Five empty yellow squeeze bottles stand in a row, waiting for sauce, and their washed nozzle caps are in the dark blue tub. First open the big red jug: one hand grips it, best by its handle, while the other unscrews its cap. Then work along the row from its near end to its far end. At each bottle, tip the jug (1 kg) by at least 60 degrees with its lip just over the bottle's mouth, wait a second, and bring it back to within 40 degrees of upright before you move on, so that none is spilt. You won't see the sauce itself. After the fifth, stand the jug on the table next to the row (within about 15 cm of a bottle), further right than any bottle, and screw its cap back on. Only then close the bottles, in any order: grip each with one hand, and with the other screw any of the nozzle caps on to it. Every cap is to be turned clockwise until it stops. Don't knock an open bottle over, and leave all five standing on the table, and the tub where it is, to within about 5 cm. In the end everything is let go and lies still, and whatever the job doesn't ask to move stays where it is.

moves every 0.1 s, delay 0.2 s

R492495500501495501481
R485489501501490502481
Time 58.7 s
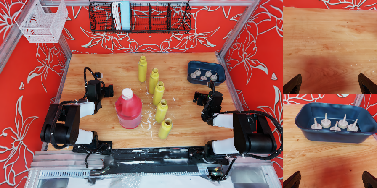C559 R598701375517547587599492485094 L446700382506555584600492498095

R473481500502483504490
R464474500503477504500
R458470500503473505500
R455469501503471505500
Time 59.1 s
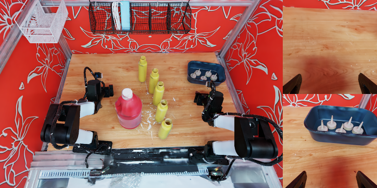C559 R594698374508546589600495494076 L446700382506555584600492498095

R453468499503470505500
R452469497503470505500
R451468494502469505500
R451467493503469505500
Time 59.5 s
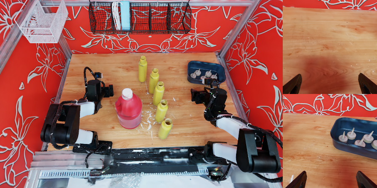C559 R583688374483541590598501518076 L446700382506555584600492498095

R451465491503468505500
R451465489503468505500
R452464488503468505500
R452463486504468505500
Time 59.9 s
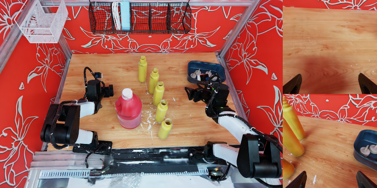C559 R570679373457537582589505545076 L446700382506555584600492498095

R453465485504469505500
R454468484503469505500
R454471484502469505500
R455471483502469506500
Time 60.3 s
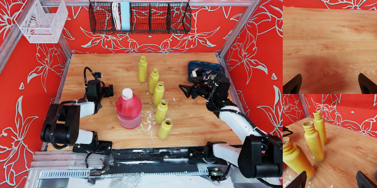C559 R557667371433530568573507568076 L446700382506555584600492498095

R455471482503469506500
R456472481503469506500
R457474480503469506500
R457475479503469506500
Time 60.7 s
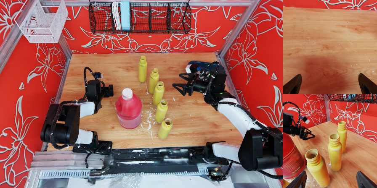C559 R542658367413524544547508588076 L446700382506555584600492498095

R457478477503469506500
R458479475503470506500
R458482474503470506500
R459483473502470506500
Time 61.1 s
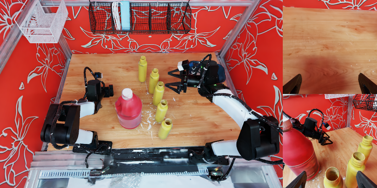C559 R529651362403517518519508598076 L446700382506555584600492498095

R459486472502471506500
R460487471502471506500
R473491476501479505500
R476491479501481505500
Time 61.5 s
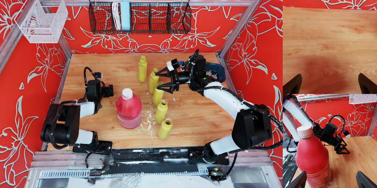C559 R515647355401512490491505599076 L446700382506555584600492498095

R479492481501483504500
R477491483502484505500
R479492484502485504500
R487494488501490503500
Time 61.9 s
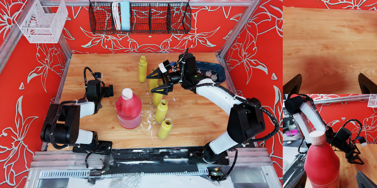C559 R508646349404509474474504597076 L446700382506555584600492498095

R489493492501491503500
R491494492501492502500
R489495492501492502500
R490496492501493502500
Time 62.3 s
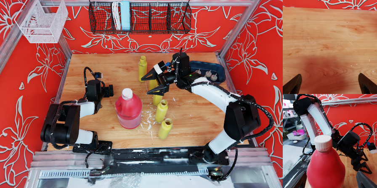C559 R504645347406507467467502594076 L446700382506555584600492498095

R491498491500493502500
R491498493500493502500
R490497493500493502500
R492496495500495501500
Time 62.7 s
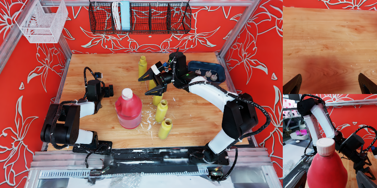C559 R501645345408506462462500593076 L446700382506555584600492498095

R495495496500496501500
R497495497499497501500
R498497498499497501500
R498498498499497500500
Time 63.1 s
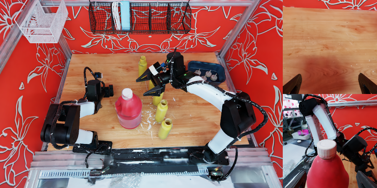C559 R500644344408506460460499592076 L446700382506555584600492498095

R498499497498497500500
R498499498
R499500497
hold
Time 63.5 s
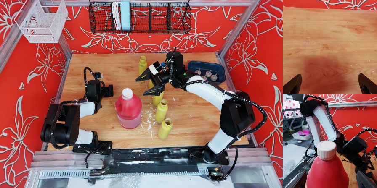C559 R500643344409505459459499591076 L446700382506555584600492498095

hold
hold
hold
R493499496500498500500
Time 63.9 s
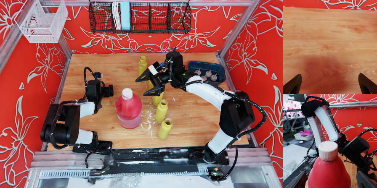C559 R499643343410505458458501591076 L446700382506555584600492498095

R486499492499496499500
R476497487500494500500
R471495485501494500500
R470496487501496500500
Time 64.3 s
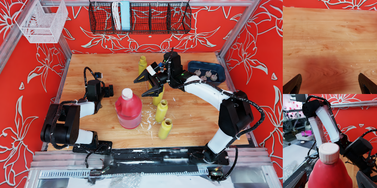C559 R496643341412504453453501588076 L446700382506555584600492498095

R470497491
R476499495
R480499497502504500500
R486499500502504501500
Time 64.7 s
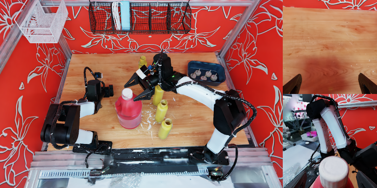C559 R487643335415504447447501585076 L446700382506555584600492498095

R489500501501504501500
R494502503501503500500
R497504503
R499505503
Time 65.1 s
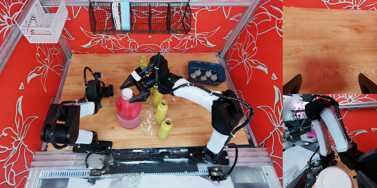C559 R483642333416504447447500585076 L446700382506555584600492498095

R499505503
R499505503500503499460
R499505503500503499460
R499505503500503499460
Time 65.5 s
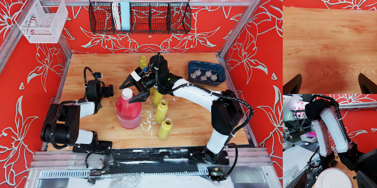C559 R483642332416504447447500585057 L446700382506555584600492498095

R499505503500502499460
R500505502500502499460
R500505502500501499460
R502487498505500504490
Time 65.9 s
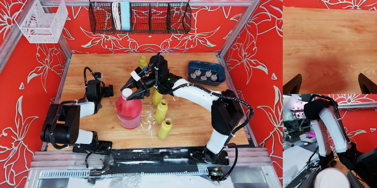C559 R483642333415504448447500585047 L446700382506555584600492498095

R505469495510499509490
R509450490515498514490
R512431486520497519490
R512432486520497518490
R513421485520497518490
R513422485520497518490
R514422484520497519490
R514427483520496519490
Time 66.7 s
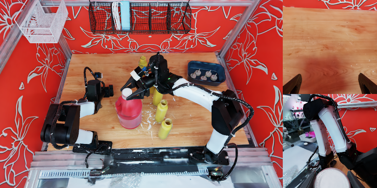C559 R483641333415505448448500585047 L446700382506555584600492498095

R515429483520496519490
R515428483520496519490
R515428482520496520490
R515430483520496519490
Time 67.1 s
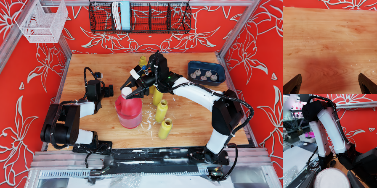C559 R482640334414505448448501586047 L446700382506555584600492498095

R515427483519496518490
R510438488512497512490
R505457495505499505490
R499483503498502498490
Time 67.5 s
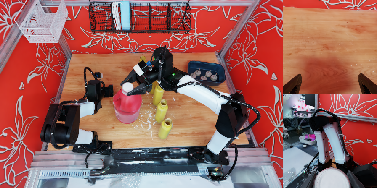C559 R486622330416501446446483583047 L446700382506555584600492498095

R494502509493503493490
R493510510493504493490
R492511511496504496490
R492510511499504498490
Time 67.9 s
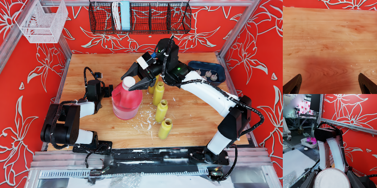C559 R487615328417501444445485582047 L446700382506555584600492498095

R492508511501504500490
R492508511501504500490
R492507512502504501490
R492507511502504501490
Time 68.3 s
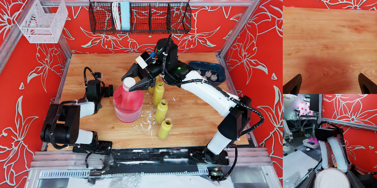C559 R487616328417502444444489582047 L446700382506555584600492498095

R493506510502503501490
R495504507502502501490
R498500504502501502490
R500497500
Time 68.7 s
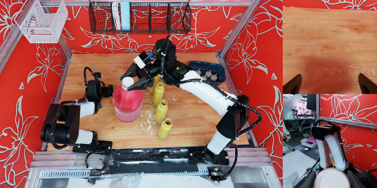C559 R485618330416502446447490584047 L446700382506555584600492498095

R501496498
R502497498
R502499498
R502500498
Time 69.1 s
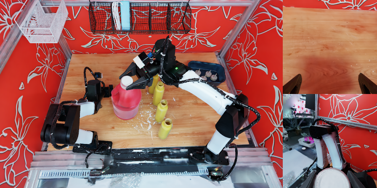C559 R484618331415502447448486584047 L446700382506555584600492498095

R502500497
R502500498
R502501498
R502501498
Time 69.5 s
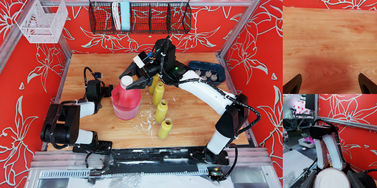C559 R484618331415502447448488584047 L446700382506555584600492498095

R501500498
R501501498
hold
R500491500499505499490
